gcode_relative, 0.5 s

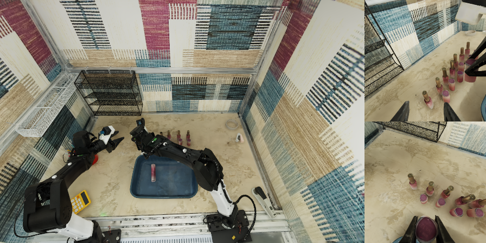R 424 79 179, 73 23 -64, 30 -95 -1, 24. L 438 208 206, 65 -72 -26, -76 -60 -25, 45. Camera -116 -48 911, 65 -10 -75, -14 -99 2

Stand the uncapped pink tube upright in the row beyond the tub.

T1 G91 G1 X29.6 Y59.6 Z-19.0 A0.0 B-0.5 C0.3 S0.0
T2 G91 G1 X-52.3 Y35.8 Z8.0 A10.3 B-4.7 C-5.7 S44.5
